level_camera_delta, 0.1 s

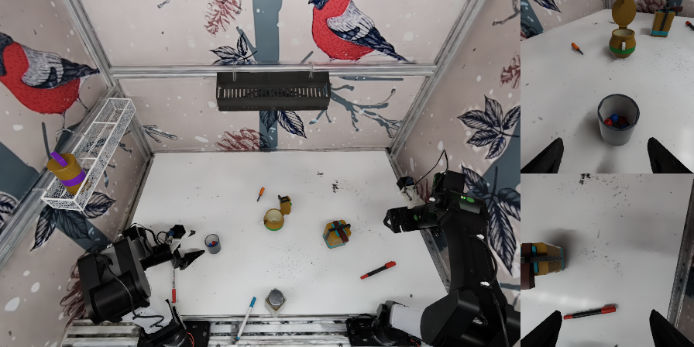R 421 694 389, -8 91 40, 98 1 18, 80. L -222 812 373, 80 36 48, 51 3 -86, 77. Camera 883, -1 77 64, 100 1 0

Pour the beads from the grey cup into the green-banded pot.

R500500500500500500501 L505523482499500493501
